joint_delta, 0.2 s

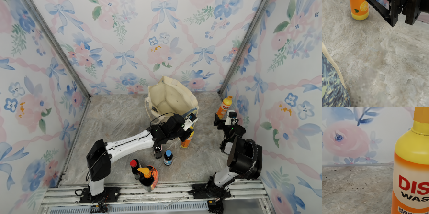R joints -29 95 27 64 -27 -2, 397 -443 168, 100 -5 -8, -5 -100 0, 87. L joints -61 112 95 -14 0 1, 277 -200 231, 40 -75 -53, -88 -48 0, 31. Camera -90 -32 918, 61 -1 -80, -3 -100 -1

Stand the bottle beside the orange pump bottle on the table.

R505442471446428487501 L501478567484505504469
